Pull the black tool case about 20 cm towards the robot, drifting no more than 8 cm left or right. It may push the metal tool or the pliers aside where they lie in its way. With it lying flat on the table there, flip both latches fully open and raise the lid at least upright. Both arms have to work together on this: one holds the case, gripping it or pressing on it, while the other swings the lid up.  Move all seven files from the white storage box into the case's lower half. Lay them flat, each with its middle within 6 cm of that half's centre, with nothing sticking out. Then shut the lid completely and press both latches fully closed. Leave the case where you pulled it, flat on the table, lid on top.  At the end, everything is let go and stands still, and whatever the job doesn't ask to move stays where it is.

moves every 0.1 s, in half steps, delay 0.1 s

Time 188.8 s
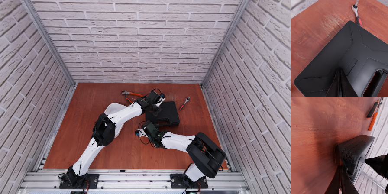C552 R517718351498573569494431572000 L527710384543580542570500428000

R487456530516502511500 L338792337414502589500
R487458530516504511500 L338792337414502589500
R487458530516504511500 L338792337414502589500
R486458528516504511500 L336792338414502589500
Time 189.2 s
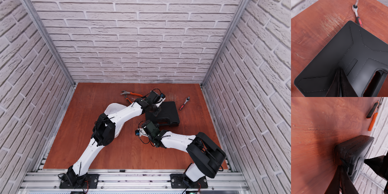C552 R516717352497573569494431573000 L527710384543580542570500428000

R487460525516504511500 L338792337414502589500
R489462524514504512500 L338792337414502589500
R487462525514504512500 L336792338414502589500
R490464528516504511500 L338792337414502589500
R492466532516506511500 L338792337414502589500
R492466532516506511500 L338792337414502589500
R492464532516506511500 L338792337414502589500
R492464532516506511500 L338792337414502589500
R492464532516506511500 L338792337414502589500
R492466532516506511500 L338792337414502589500
R492464532516506511500 L336792338414502589500
R492464532516506511500 L338792337414502589500
R492466532516506511500 L338792337414502589500
R492464532516506511500 L338792337414502589500
R492464532516506511500 L338792337414502589500
R494474522512504508500 L338792337414502589500
R497484514509502505500 L338792337414502589500
R501492506505502502500 L338792337414502589500
R501500497500500500500 L338792337414502589500
R508502483501500502508 L344778345417502586500
R515504469503500501508 L351766351422502582500
